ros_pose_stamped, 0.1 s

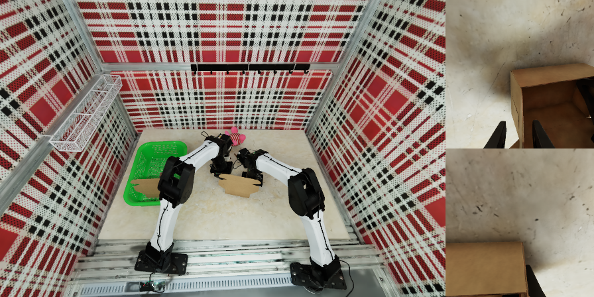R 358 -56 19, -1 -4 -100, -14 -99 4, 3. L 374 74 69, -7 -28 -96, -10 -95 29, 25. Camera -119 70 855, 66 3 -75, 7 -100 2
right_pose: {position: {x: 0.3584, y: -0.0557, z: 0.0190}, orientation: {x: 0.997, y: -0.068, z: -0.001, w: 0.021}}
right_gripper: {position: 0.0034}
left_pose: {position: {x: 0.3741, y: 0.0744, z: 0.0693}, orientation: {x: 0.988, y: -0.056, z: -0.029, w: 0.143}}
left_gripper: {position: 0.0254}

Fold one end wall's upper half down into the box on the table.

right_pose: {position: {x: 0.3565, y: -0.0549, z: 0.0098}, orientation: {x: 0.998, y: -0.060, z: -0.010, w: 0.023}}
right_gripper: {position: 0.0000}
left_pose: {position: {x: 0.3691, y: 0.0877, z: 0.1121}, orientation: {x: 0.987, y: -0.063, z: -0.031, w: 0.142}}
left_gripper: {position: 0.0442}
